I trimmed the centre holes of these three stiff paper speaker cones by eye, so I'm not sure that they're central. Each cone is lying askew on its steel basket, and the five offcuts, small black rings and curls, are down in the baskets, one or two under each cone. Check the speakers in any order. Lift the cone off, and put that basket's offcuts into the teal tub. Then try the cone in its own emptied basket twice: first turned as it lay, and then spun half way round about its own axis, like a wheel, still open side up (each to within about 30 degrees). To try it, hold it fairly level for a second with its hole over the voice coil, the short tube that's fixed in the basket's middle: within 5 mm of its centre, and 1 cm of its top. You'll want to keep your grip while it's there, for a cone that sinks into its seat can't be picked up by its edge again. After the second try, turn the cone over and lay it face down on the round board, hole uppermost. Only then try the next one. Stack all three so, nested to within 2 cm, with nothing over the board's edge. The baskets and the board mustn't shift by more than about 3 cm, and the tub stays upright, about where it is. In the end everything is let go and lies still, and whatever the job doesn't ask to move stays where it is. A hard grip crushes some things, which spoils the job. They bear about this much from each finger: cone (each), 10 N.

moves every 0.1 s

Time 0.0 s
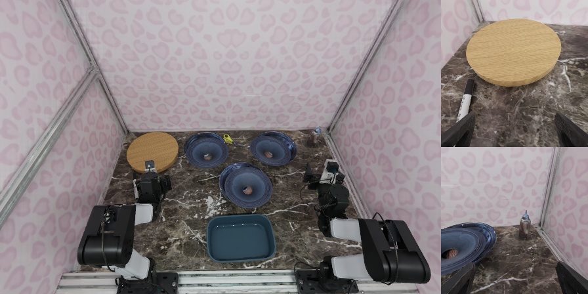C550 R599680378516504599599495485088 L426706380477550584597504524088

R488502492498498496460 L514495497498505500460
R476504485496496492460 L528489495497509500460
R460506473493494484467 L547479491495515500468
R452506467492493476487 L557469489494519499488
R451510463490493468493 L562466487491522500494
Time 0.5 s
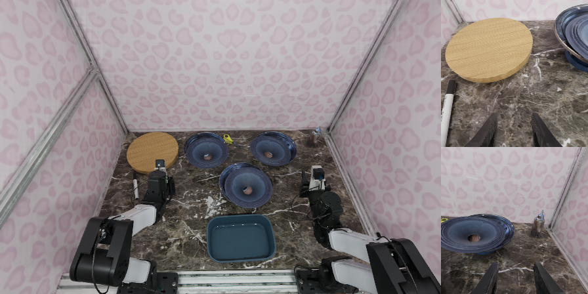C550 R583680369504506600598481498036 L440700377490554584600504509038

R454516462488493462500 L562469485488523501500
R460520463488494457500 L562476481484523502500
R464522465489494454500 L562480477482524503500
R468524467492495451500 L561480476482524504500
R469522468495495451500 L561477475483524505500
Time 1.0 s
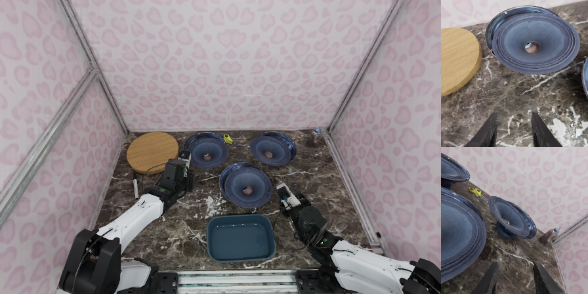C550 R560684355488516598576439519036 L467687373515565574597504477038

R470516469500494451500 L560477475483524505500
R470512470503494452500 L559481475482523506500
R468507471508495454500 L558484474482523507500
R463502472511495456500 L557483473482522508500
R459498474515497459500 L557481473484521508500
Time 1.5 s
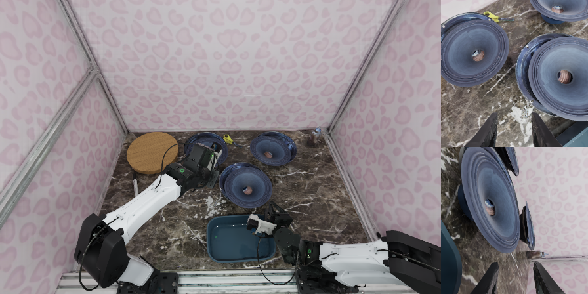C550 R542694340481523595520406527036 L493676367531577555586502449038

R456494476517499463500 L556480473486521508500
R471497490515506473500 L546484475488518507500
R487500504513511482500 L537487477489515507500
R500502512509512493500 L518495482492509505500
R502504512506508499500 L506499487495505504500
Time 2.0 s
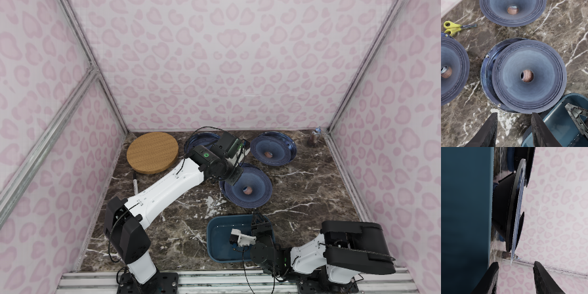C550 R532700336488516598485402514036 L511669361536584540574500433038

R500497509504505503500 L498503490496503503500
R499493505503503505500 L499500494498502502500
R499491503503502504500 L500499496
R499493502502502503500 L501498498
R500495502502502501500 L502497499
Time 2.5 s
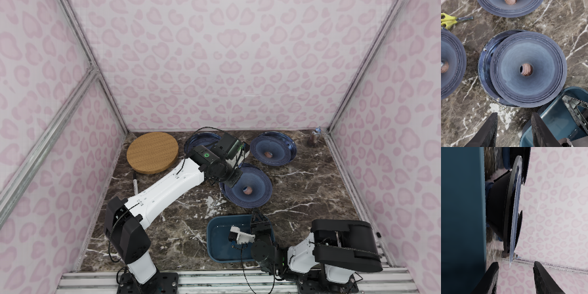C550 R531699338489514598488402512036 L510670359534586537574500432038

R501497502 L502497499
R501497502 L502498500
R501498501
hold
hold
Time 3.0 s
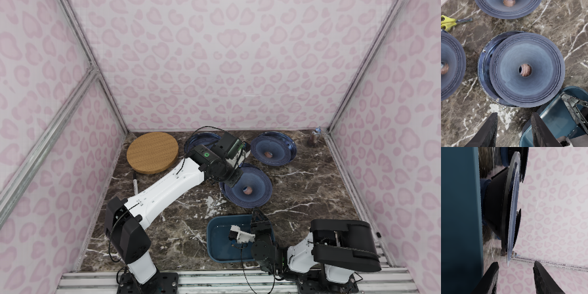C550 R532699338491512599488401511036 L511669359535586537573500432038

hold
hold
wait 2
R500501504500500501500
R500502509501500502500
R500502513501500503500
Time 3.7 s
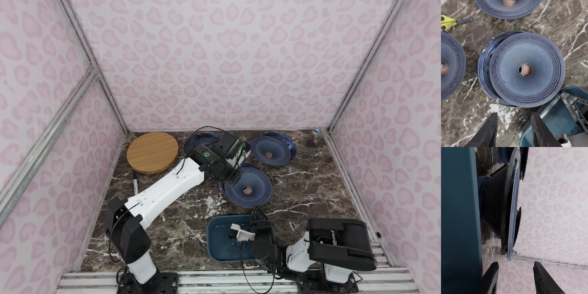C550 R533700340493512599488401511036 L511669359535586537573500432038

R498501513501499504500
R495498508501497504500
R493498507500496504500
R493498507500496503500
R494499508500497502500
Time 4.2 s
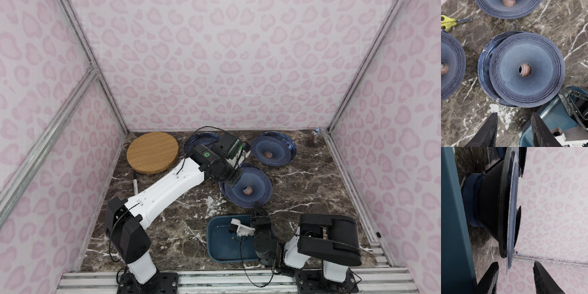C550 R533700344494511599491401510036 L511669359535586537573500432038

R494500508500497501500
R494500508500496501500
R494500508500496501500
R494500505500496501500
R493500502499496501500
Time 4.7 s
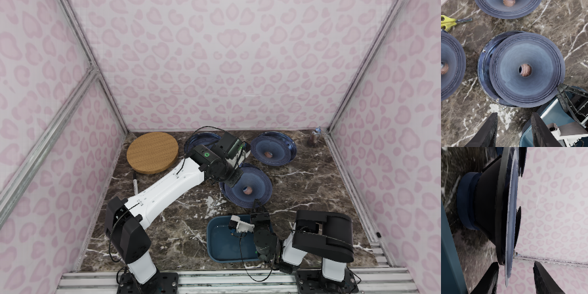C550 R533700347494510599491401510036 L511669359535586537573500432038

R494499500499496501500
R495499499499497501500
R496500499499497501500
R496499499499497501500
R496499499
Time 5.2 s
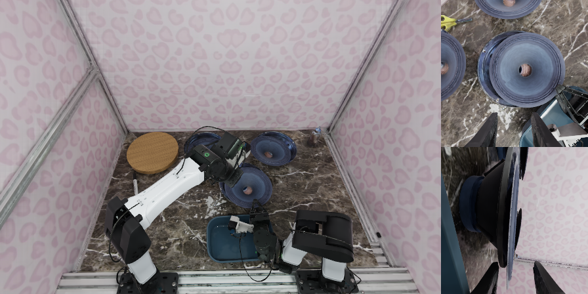C550 R532700347493511599490401510036 L511669359535586537573500432038

R497498500
R499498500
hold
hold
hold
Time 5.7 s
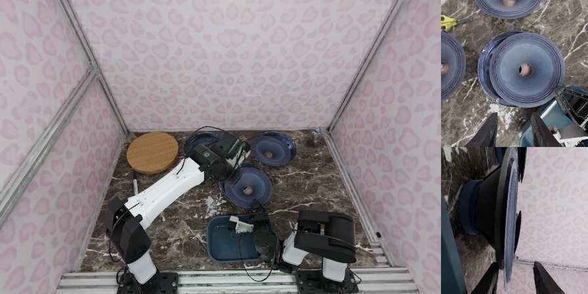C550 R531700347491511599492401510036 L511669359535586537573500432038

hold
R501500500501500500469
R501500500501500500469
R501500500500500500486
R501502500
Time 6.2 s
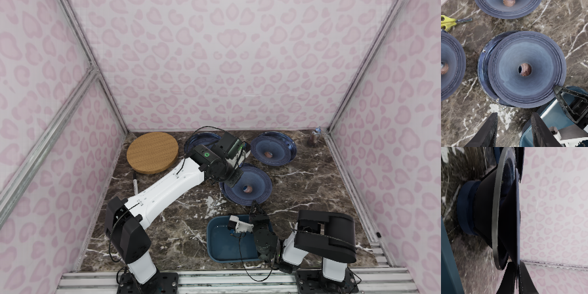C550 R531699347491511599493401510002 L511669359535586537573500432038

R501502500
R501502499
R501502499
R501502499
R500496498
R500491495
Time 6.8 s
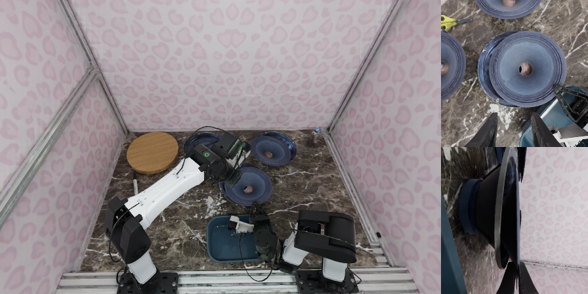C550 R532699347491511599492401511002 L511669359535586537573500432038

R501478492
R502467490
R504462487
R505463487500503498500
R504479491499503496500
